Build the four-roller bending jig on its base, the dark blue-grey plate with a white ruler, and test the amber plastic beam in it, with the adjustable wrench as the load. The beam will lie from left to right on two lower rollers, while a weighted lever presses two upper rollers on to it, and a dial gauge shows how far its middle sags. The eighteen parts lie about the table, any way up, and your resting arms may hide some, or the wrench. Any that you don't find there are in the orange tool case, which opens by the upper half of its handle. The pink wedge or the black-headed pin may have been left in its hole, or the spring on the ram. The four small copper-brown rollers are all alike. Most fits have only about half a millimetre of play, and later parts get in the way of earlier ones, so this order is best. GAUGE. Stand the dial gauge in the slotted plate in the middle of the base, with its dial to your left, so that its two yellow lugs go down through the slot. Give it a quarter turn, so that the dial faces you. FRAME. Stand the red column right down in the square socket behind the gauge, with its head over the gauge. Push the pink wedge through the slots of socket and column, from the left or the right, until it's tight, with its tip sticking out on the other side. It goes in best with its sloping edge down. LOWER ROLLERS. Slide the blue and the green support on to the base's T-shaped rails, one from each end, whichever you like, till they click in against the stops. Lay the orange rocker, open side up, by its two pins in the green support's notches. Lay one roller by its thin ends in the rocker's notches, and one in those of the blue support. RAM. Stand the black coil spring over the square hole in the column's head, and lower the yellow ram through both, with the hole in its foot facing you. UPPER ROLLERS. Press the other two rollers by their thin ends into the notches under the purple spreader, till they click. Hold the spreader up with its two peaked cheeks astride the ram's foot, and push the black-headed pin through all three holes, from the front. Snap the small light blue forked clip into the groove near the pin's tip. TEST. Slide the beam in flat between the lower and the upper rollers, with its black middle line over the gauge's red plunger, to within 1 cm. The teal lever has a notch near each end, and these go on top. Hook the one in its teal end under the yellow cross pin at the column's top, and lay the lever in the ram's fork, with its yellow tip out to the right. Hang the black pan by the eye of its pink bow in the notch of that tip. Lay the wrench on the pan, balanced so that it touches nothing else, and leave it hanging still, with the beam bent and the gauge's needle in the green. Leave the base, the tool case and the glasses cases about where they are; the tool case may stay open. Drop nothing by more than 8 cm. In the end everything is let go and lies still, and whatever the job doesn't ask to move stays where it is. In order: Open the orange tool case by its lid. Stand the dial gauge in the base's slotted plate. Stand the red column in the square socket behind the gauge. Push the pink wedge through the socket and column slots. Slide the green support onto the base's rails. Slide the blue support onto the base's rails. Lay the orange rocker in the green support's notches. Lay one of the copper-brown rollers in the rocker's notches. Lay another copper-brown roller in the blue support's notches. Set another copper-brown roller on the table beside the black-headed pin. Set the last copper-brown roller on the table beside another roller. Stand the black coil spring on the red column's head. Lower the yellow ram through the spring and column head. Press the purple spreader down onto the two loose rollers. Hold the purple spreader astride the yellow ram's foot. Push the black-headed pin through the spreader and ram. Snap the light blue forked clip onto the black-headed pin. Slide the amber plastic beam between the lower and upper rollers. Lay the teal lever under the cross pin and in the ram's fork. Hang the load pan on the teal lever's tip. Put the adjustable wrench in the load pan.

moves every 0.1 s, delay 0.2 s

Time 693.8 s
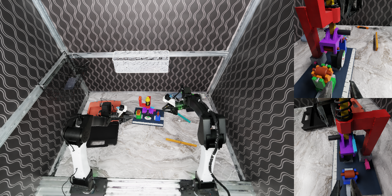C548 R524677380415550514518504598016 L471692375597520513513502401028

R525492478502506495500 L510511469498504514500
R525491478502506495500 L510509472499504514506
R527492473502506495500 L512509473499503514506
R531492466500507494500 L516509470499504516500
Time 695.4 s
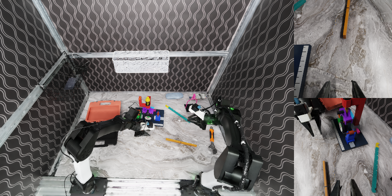C548 R559664352429559539545496589016 L503700346571570496487507401034

R504500488 L523516488495502518500
R503501490 L522514490496502516500
R500501491 L518512491496501515500
R499501492 L517511494496501513500
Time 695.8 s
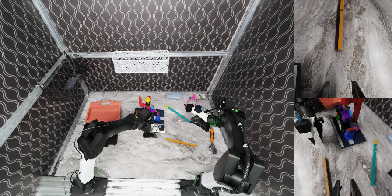C548 R561664350430559540547495588016 L515703343560579492480505402034

R499501493 L513510494496501511500
R499501493 L509509494496501510500
R499501494 L505508495496500508500
R500501496 L504507495496500507500
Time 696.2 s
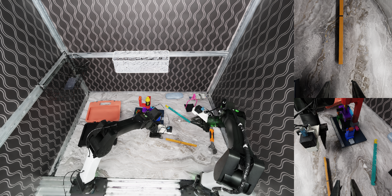C548 R560664350430559540546495588016 L522704343554584491478504403034

R500502498 L501507495496500506500
R501502499 L502506495497500505500
L503506495497500504500
L505505496497500503500
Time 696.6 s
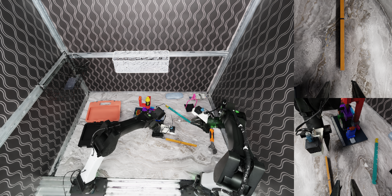C548 R560664348431560539547496588016 L525705344551585491477503403034

L505505497498500503500
L502505496497500503500
L499505495497500503500
L497505495497500503500
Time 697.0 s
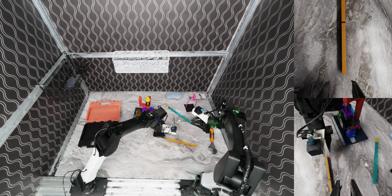C548 R560664348431560539547496588016 L527705344551586491476504403034

L497505495497500503500
L497505496497500503500
L498505496497500503500
L498504496498500502500
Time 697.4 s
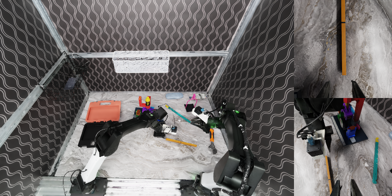C548 R560664348431560539547496588016 L527705344550586490476503403034

L498503497
L499502497
L499501498
hold
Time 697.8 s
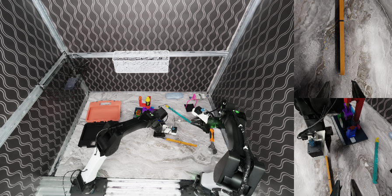C548 R560664348431560539547496588016 L527706343549587489476501403034

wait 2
L501503499
L502505500
L503508500
L504511500
L504510501
L505510501
L505510502
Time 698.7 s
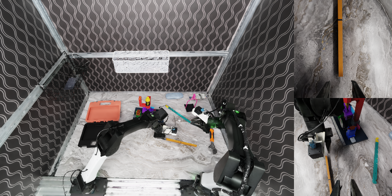C548 R560664348431560539547496588016 L527708342548587488476500403034

L504509502
L504511501
L504512501
L504511501
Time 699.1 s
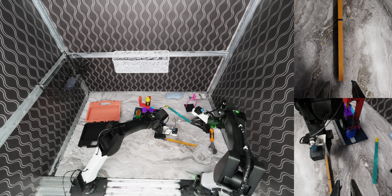C548 R560664348431560539547496588016 L528709342548587488476500403034

L504512501
L503512501
L503511501
L503512501
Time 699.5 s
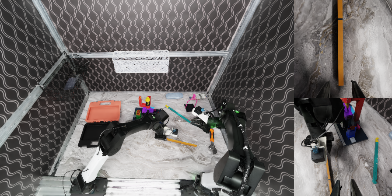C548 R560664348431560539547496588016 L529711342549587488476500403034

L504512501
L503512501
L503512500
L502512500
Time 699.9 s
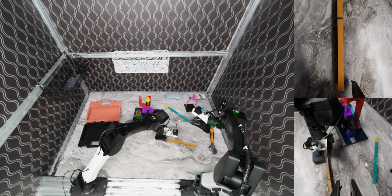C548 R560664348431560539547496588016 L530714342549587488476500403034

L502510501
L502508501
L501506502
L501504502
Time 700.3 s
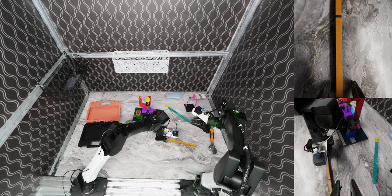C548 R560664348431560539547496588016 L530716342548587488476500403034

L500505502
L500505502
L500504501
L500503501
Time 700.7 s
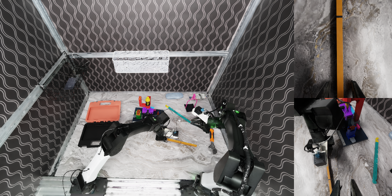C548 R560664348431560539547496588016 L530716342549586488476500403034

hold
hold
hold
L500501500500500500466
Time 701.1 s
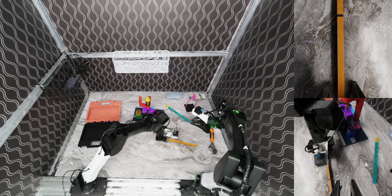C548 R560664348431560539547496588016 L530716342549586489476501403034

L500501500500500500466
L499502500499500501486
L498502499499500501494
L498501499499500501494
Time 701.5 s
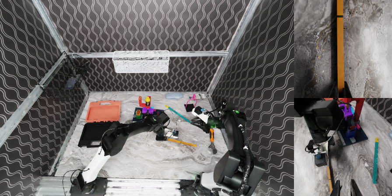C548 R560664348431560539547496588016 L531716342549586489476501403007

L498501499499500501494
L498501499
L498501499
L498501499
L498501499
L499501499
L499501498
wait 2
L499497499
L498492499499500501493
L495482502502501501493
L493471506506501500493
L486461510514502499493
L478451512521503498493
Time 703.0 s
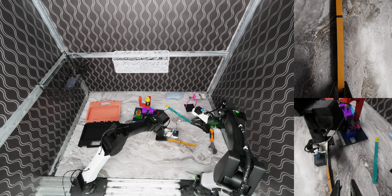C548 R560664348431560539547496588016 L530716341548587488476500403008

L479450513521503497493
L479446516524504495493
L480444520526504493493
L480446519525504492493
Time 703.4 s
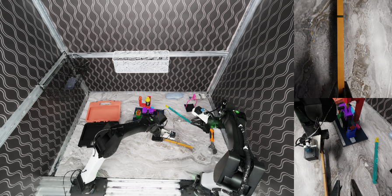C548 R560664348431560539547496588016 L522710341544590496472509404008

R493499499498500501500 L481441520528505491493
R486499497496499503500 L482438522530505490493
R484498497495498504500 L484442519528505490493
R473497494493496507516 L483440520528505490493
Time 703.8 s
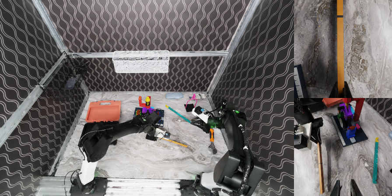C548 R560664348430560539547497588016 L511703342543590509468525409008

R463496491490494509516 L481439520529505490493
R462497491490494510509 L482443518527504491493
R459497490488493511515 L481442517528505491493
R458497490487493512514 L482441518528505490493
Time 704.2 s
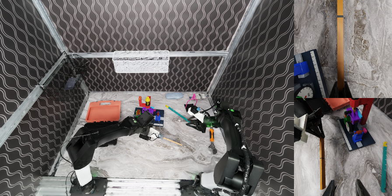C548 R550663347425559531540504591031 L502694344545586523464541416008

R457498490486493512508 L481444516527505491493
R456499490486493512506 L479441516529505491493
R455499491486492512505 L478439516530505491493
R461500493488493510500 L480443514528505491493
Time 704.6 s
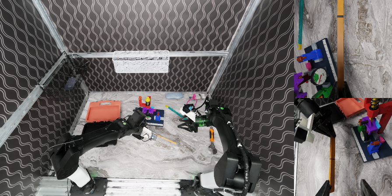C548 R538662344417553518531516594047 L494685346548580535461555426008

R466502494489494509500 L479440515529505491493
R470502495490495508500 L478439514530506491493
R474502495492495507500 L480444512528505491493
R480504496493496505500 L481443511528505491493
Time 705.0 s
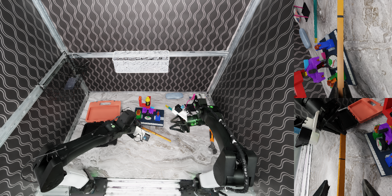C548 R526661342412548506521527594050 L485677347552572546459568440007

R487505497494498503500 L484445509526505491494
R490505498495498502500 L485448508524505491493
R492505498496498502500 L491453506521505491493
R494505498497499502500 L494456505519505491493
